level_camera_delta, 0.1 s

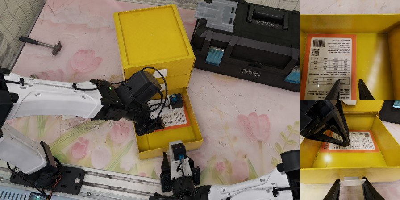R 68 701 201, -18 43 89, 98 -1 20, 38. L 34 693 301, 55 82 12, 20 1 -98, 30. Camera 744, 1 88 48, 100 -1 0

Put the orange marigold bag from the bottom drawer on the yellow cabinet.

R502500501500500499489 L504523498500502499501
